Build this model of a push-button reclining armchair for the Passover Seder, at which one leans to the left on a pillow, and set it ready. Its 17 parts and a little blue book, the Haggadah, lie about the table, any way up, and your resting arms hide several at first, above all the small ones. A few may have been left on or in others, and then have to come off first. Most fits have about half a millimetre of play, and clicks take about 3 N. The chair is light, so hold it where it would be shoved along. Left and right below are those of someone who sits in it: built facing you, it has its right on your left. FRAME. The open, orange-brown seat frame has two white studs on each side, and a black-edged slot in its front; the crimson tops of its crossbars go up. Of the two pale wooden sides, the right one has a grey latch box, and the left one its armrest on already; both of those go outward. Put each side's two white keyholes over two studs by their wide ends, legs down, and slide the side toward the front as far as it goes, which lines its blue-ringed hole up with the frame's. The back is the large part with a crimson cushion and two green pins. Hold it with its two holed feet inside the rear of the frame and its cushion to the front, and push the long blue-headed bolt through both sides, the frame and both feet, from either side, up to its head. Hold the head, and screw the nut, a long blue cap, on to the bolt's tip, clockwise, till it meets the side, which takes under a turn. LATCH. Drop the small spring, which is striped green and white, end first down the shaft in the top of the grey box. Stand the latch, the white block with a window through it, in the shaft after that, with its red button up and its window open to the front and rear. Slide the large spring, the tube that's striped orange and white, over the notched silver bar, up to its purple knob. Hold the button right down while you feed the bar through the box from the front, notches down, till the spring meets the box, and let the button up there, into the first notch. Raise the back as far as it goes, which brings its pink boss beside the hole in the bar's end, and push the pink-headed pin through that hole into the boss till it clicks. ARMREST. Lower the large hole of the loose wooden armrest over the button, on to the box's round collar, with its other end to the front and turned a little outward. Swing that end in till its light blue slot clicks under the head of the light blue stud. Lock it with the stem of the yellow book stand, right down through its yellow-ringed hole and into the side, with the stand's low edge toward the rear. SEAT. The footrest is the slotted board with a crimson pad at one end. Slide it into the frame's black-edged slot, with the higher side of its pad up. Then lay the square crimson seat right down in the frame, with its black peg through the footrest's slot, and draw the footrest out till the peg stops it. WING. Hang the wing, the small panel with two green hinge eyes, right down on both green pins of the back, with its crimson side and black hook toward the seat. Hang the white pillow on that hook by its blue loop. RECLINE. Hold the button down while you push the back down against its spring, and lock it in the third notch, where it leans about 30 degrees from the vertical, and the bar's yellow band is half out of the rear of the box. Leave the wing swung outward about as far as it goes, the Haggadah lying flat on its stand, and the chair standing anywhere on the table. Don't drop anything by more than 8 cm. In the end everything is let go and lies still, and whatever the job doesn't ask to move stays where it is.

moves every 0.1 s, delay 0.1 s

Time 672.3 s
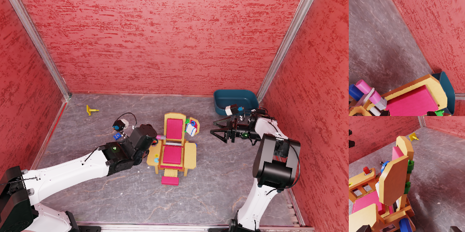C551 R545676378406519529534533588065 L476664365512544589550420533030

L471506499496508509500
L469510500495509510500
L458514503494508511500
L469508501496507508500
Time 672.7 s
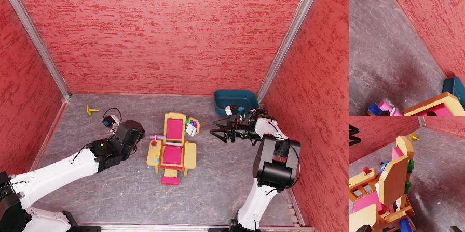C551 R545676378406519529534533588065 L464666368510549587557426535030

L473507500496508508500
L472510501495509509500
L463513504495508511500
L472509501496507508500
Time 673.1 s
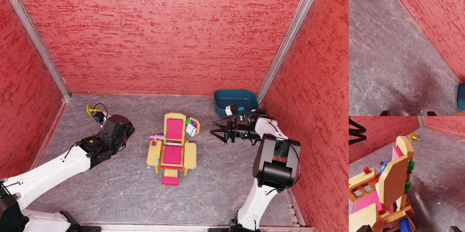C551 R545676378406519529534533588065 L456668371508552585563431536030

L476509501496509508500
L474509503496510508500
L464512507496509510500
L474510503497508508500
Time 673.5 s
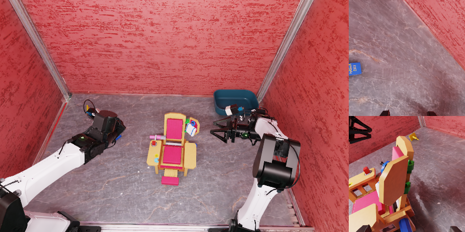C551 R545676378406519529534533588065 L443671376505556582570439537030

L479511504497509508500
L478514508496509508500
L469518512496508509500
L477514509497507507500
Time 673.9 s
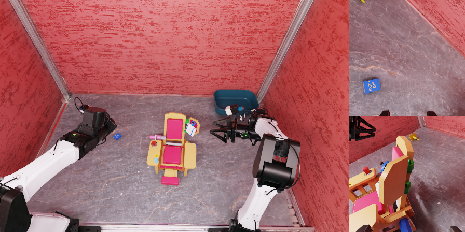C551 R545676378406519529534533588065 L433674379502560580576447537030

L480511510498509507500
L479510513498509507500
L470513517497508508500
L479507514499507506500
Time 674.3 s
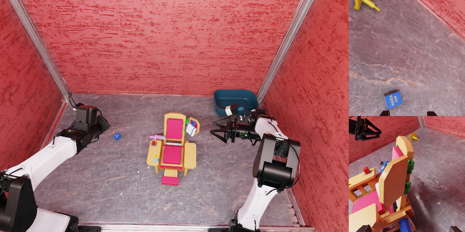C551 R545676378406519529534533588065 L423681384500564577581455538030

L482502516501508506500
L480501519501509507500
L471505524501508508500
L478504517501507506500
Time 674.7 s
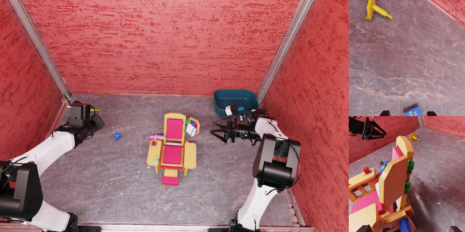C551 R545676378406519529534533588065 L416684388498566575584461537030

L481505517501507506500
L481504521501508506500
L473507527501507507500
L479504519501506505500
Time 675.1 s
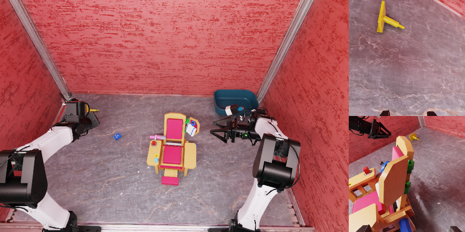C551 R545676378406519529534533588065 L406690395495569573588469535030

L482506519501506505500
L482506522501507505500
L477509528501506505500
L475513528501505505500
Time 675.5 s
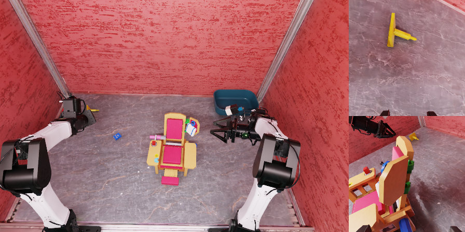C551 R545676378406519529534533588065 L399694402493570571591474533030

L479512525501505505500
L484508523501506504500
L491501516502505503500
L493500514503504502500
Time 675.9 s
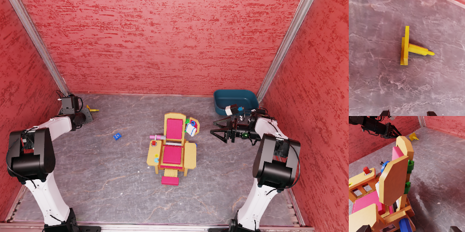C551 R545676378406519529534533588065 L392701409491571570592480533030

L495501513503504501500
L494503514503503500500
L494503512502503499500
L495500510502503499500
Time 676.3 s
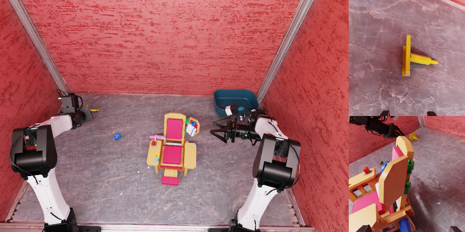C551 R545676378406519529534533588065 L390703413491571570593481531030

L497498510503503499500
L497499509502503500500
L498502508502503499500
L497502508502502499500
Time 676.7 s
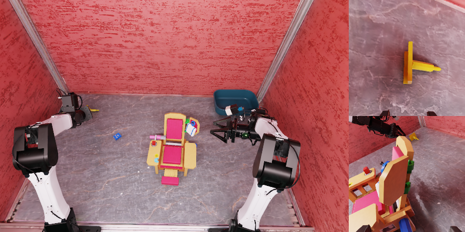C551 R545676378406519529534533588065 L389704415491570571593481531030

L498500506502502499500
L498497505502502499500
L499495504503502500500
L499495503502502500500
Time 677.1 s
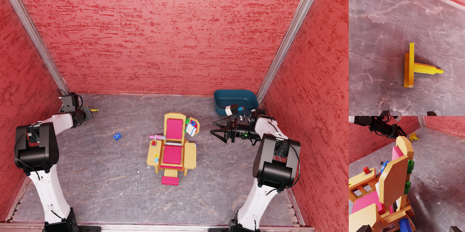C551 R545676378406519529534533588065 L389705416491570570593481531030

L500496502502502499500
L500497502502503499500
L500497502
L500497502
